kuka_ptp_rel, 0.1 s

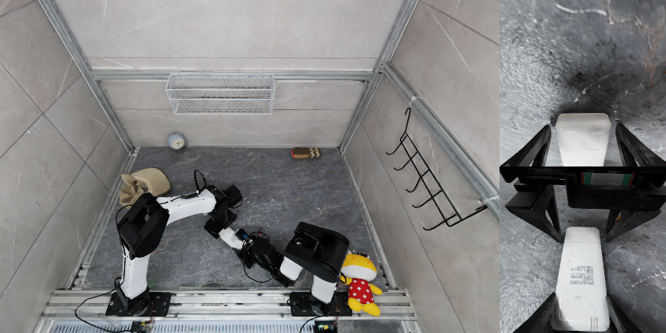R joints 57 102 12 60 6 3, 202 -27 15, 56 66 -50, 77 -64 1, 53. L joints -44 116 80 -54 -1 -95, 264 47 21, -1 1 -100, 77 -64 -1, 73. Camera -127 -60 893, 64 -1 -77, 0 -100 1

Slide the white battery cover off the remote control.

R: PTP_REL {A1 -0.26, A2 -0.12, A3 -0.01, A4 -0.16, A5 -0.27, A6 -0.08}
R: GRIP(40.9)
L: PTP_REL {A1 0.00, A2 0.00, A3 0.00, A4 0.07, A5 -0.02, A6 0.00}
L: GRIP(46.4)
